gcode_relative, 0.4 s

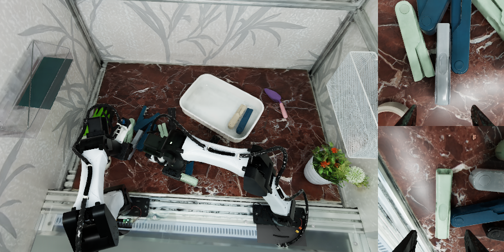R 131 103 99, -1 2 -100, 95 -30 -2, 49. L 210 322 96, 40 -14 -91, -32 -95 0, 59. Camera -134 45 950, 47 2 -88, 6 -100 1

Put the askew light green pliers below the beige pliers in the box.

T1 G91 G1 X1.0 Y3.0 Z-45.0 A0.7 B-0.3 C-0.2 S50.2
T2 G91 G1 X0.0 Y0.0 Z0.0 A0.0 B0.0 C0.0 S58.6
